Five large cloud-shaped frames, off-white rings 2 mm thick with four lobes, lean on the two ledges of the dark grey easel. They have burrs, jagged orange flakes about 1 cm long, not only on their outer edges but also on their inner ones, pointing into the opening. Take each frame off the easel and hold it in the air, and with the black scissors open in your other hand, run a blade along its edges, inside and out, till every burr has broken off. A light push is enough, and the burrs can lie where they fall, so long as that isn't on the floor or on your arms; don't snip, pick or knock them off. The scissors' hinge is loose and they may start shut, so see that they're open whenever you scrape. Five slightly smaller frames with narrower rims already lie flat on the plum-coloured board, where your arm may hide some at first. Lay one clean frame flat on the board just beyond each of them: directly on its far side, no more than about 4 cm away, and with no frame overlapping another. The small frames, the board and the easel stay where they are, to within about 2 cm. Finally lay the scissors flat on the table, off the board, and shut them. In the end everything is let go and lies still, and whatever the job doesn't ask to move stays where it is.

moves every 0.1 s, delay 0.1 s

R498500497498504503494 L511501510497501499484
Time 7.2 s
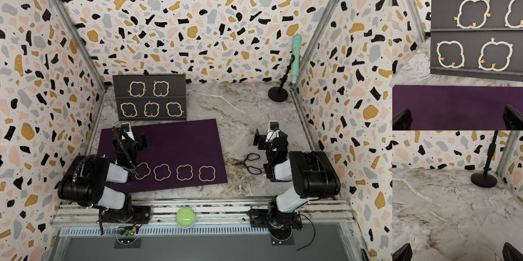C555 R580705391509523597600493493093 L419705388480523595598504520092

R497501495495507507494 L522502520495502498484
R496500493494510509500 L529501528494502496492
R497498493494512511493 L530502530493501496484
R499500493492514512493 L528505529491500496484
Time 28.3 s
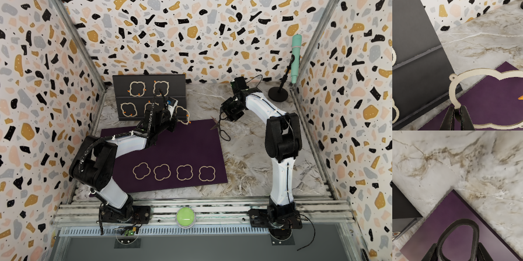C555 R529708416462588529561547437039 L472695407542544580586509450006

R459473538513495513490 L523496493503518505496
R467475528511496511490 L520494496503515503496
R470477523510496510490 L519499503502513503496
R473477521509496510490 L518504507501511502496
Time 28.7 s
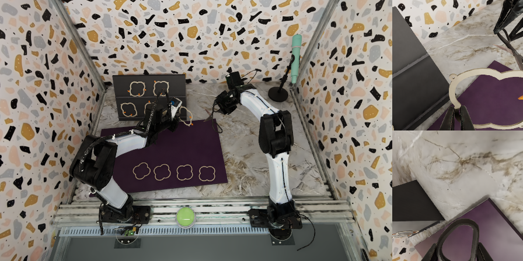C555 R521706426454582534558557442039 L476694407550543575579514440006

R473477522509496509490 L517505511501510502496
R475477520509496509490 L515504509501509502496
R476478516509496508490 L514500507502508501496
R478478514508496507490 L513497505503507500496
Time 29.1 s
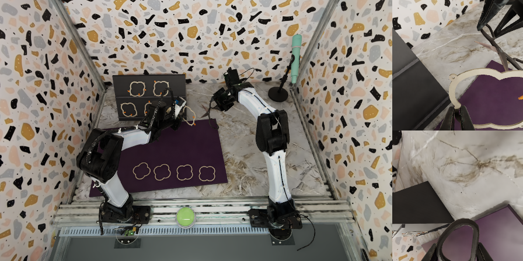C555 R517705431450579537556561444039 L480697410553545572575515435006

R479478513508496507490 L511497505503507500496
R479478513508496507490 L511497505503506500496
R480480511507496507490 L511496506503506500496
R480480511508496507490 L510495506503506500496
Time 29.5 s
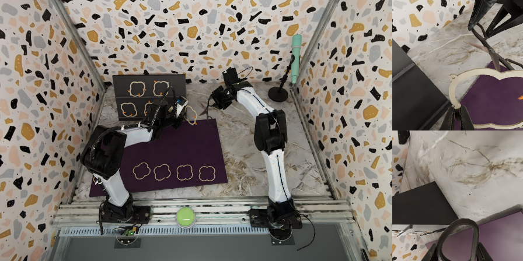C555 R515704434448577538555564446039 L482698413555545570573516433006

R482480509507497506490 L509494503503506500496
R484480507507497505490 L507495501502505499496
R485480506507497505490 L506495499502504499496
R485480506507497505490 L505495499502504499496
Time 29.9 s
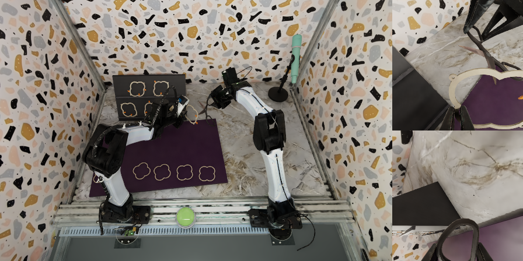C555 R514704435447576538554565447039 L483698414556545570571517432006

R486480506507497505490 L505495500502504499496
R486481505506497504490 L505496500502504499496
R487482504506497504490 L504496500502503500496
R491486504504498503490 L502497500
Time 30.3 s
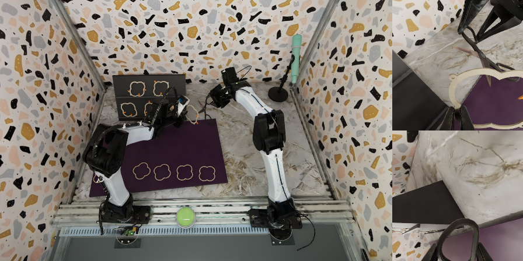C555 R512702436445573540553568449039 L484698414558544569570517431006

R497494502 L501497500
R501497501
R502500501
R502501500
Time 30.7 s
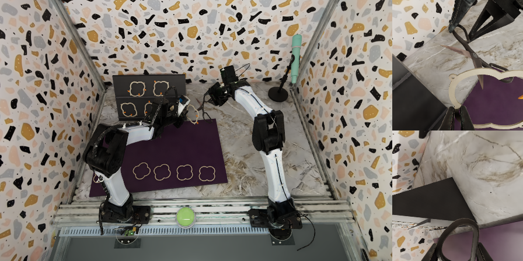C555 R510699436443571541553570452039 L484697414558543569569518430006

R502501500
R502501500
R502501500
R502501500
hold
R501501500498502501490 L492496507503494501496
R502501500497504501490 L485492515506488502496
R500501499497503502490 L483490517507487502496
R498500498498501502490 L483489517507487502496
R493497494499495504490 L487487514507490501496
